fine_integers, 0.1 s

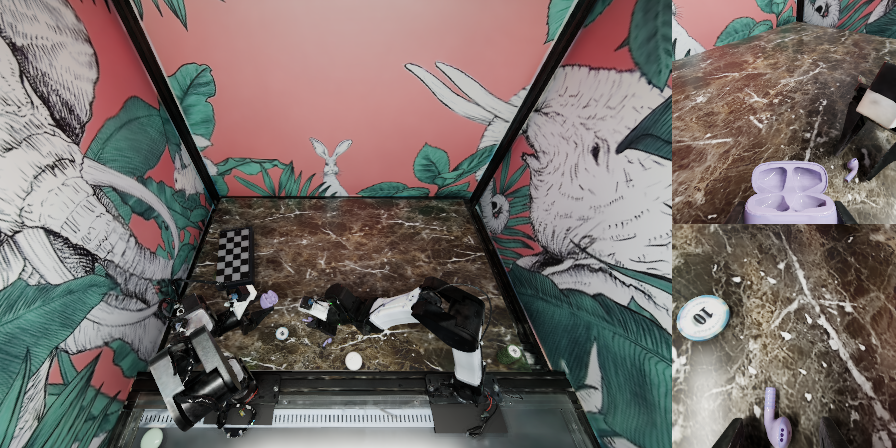R 194 125 13, 15 74 -65, 98 -20 0, 43. L 210 262 102, 58 -76 -30, -80 -60 1, 49. Camera -126 53 887, 63 -1 -77, 0 -100 0
19447,12544,1333,-19009,-15588,-8676,4258,20991,26235,10203,19490,-9624,14324,4904

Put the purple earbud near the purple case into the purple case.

19217,12552,1034,-19013,-15720,-8569,4295,21000,26234,10187,19487,-9615,14312,3820
